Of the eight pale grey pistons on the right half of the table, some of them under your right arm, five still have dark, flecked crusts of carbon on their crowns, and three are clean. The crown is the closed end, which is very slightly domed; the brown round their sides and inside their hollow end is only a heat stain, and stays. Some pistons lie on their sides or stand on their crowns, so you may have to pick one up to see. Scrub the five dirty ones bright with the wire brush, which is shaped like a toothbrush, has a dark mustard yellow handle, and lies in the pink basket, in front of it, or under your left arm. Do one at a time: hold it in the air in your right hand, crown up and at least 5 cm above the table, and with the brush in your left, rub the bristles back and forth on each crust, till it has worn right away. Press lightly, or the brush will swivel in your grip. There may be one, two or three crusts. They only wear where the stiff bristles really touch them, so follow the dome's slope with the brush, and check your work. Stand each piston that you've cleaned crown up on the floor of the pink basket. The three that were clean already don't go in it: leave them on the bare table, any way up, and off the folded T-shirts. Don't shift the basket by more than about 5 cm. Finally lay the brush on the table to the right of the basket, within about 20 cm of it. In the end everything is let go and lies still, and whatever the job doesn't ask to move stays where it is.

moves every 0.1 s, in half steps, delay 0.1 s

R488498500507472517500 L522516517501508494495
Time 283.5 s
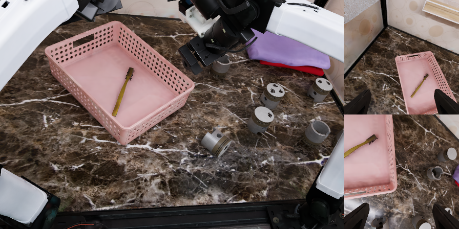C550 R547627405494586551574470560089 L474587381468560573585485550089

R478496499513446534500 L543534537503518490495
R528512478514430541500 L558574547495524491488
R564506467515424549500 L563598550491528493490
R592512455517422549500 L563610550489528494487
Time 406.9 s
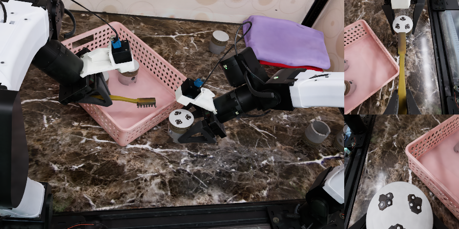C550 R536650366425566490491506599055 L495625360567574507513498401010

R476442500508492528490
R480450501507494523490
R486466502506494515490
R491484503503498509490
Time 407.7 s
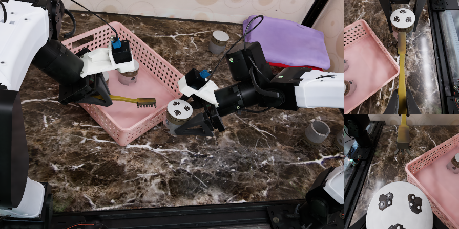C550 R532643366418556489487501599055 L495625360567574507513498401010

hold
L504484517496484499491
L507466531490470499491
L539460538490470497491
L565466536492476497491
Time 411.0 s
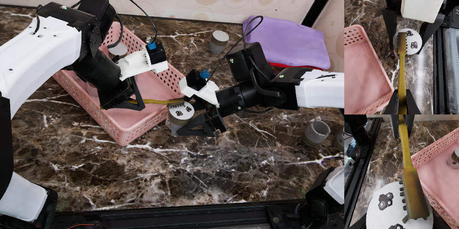C550 R534644367419558490489503599055 L511629363568573507525486404010

R474488460503484507490 L503518478487502506491
R483488481503490507490 L496518483489502506491
R493488509503500507490 L487518492493500505491
R503486533503506507490 L480518499493496505491
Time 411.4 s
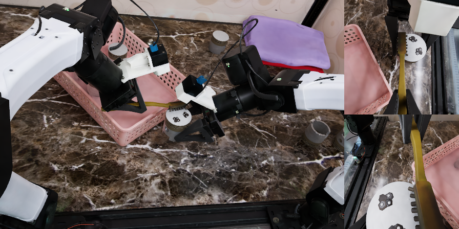C550 R532645363420559486485503599055 L512629362568573506524485404010

R508486542503510507490 L477518503493494505491
R497486520503502507490 L484518496491496507491
R483486489503492509490 L494518487489498506491
R475486468503486509490 L501518480489502506491
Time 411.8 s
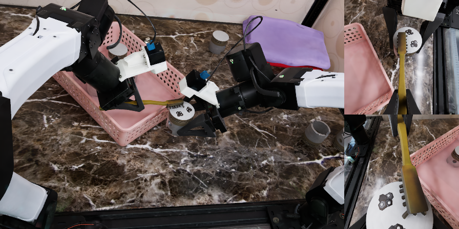C550 R534645367420559490490503599055 L511629363568573507526485405010

R468486455503482509490 L503518478489504506491
R479486481505490509490 L496518483491502507491
R492486511505500509490 L487516494493500505491
R501486533505506509490 L480518501493496505491
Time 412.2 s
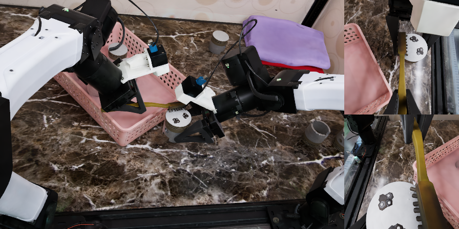C550 R532645362420559486485503599055 L512629362568573506524485404010

R506486543505510509490 L475516502495494505491
R497486520505502509490 L484518496491496507491
R483486491505492509490 L494518487491500507491
R483486491505492509490 L503492496499502504491
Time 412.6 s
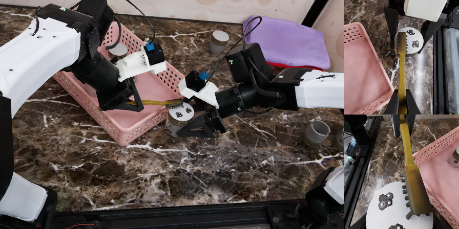C550 R534645366420559490489503599055 L510629363568573507526485405010

R490486502503496509490 L508464511508504501491
R491486507503498509490 L507460507522518503491
R491486507503498509490 L506460503534532505491
R492488501503496507490 L504474503540538506491
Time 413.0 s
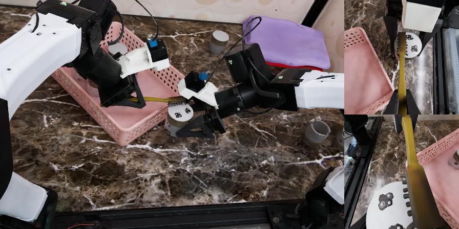C550 R533644366420558490489502599055 L511626363568573508523490403010

R492488501503496507490 L504476503542538504491
R492488501501496506490 L501490496534530503491
R492488501501496506490 L498508488524524502491
R492490501501496506490 L498512490514516502491
